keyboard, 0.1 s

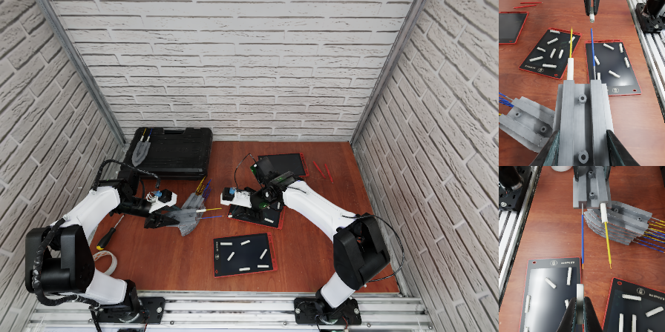R -39 735 388, -70 72 -6, -7 2 100, 5. L -241 755 391, 81 58 5, 7 -1 -100, 42. Camera 910, 1 78 63, 100 -1 0

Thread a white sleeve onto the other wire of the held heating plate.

R> a3 x5 L> x42
